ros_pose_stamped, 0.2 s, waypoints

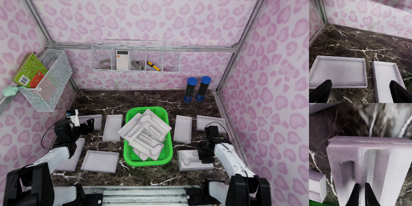R 186 -311 50, 15 7 -99, -99 -1 -15, 8. L 382 337 145, 91 -8 -41, 0 -98 18, 91. Camera -109 -32 876, 64 -4 -77, -5 -100 1
right_pose: {position: {x: 0.1863, y: -0.3113, z: 0.0495}, orientation: {x: -0.709, y: 0.700, z: -0.032, w: 0.078}}
right_gripper: {position: 0.0076}
left_pose: {position: {x: 0.3824, y: 0.3366, z: 0.1449}, orientation: {x: 0.840, y: 0.049, z: 0.535, w: 0.078}}
left_gripper: {position: 0.0912}

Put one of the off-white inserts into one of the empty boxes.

right_pose: {position: {x: 0.1854, y: -0.3106, z: 0.0347}, orientation: {x: -0.714, y: 0.698, z: -0.020, w: 0.048}}
right_gripper: {position: 0.0000}
left_pose: {position: {x: 0.3825, y: 0.3366, z: 0.1450}, orientation: {x: 0.840, y: 0.049, z: 0.535, w: 0.078}}
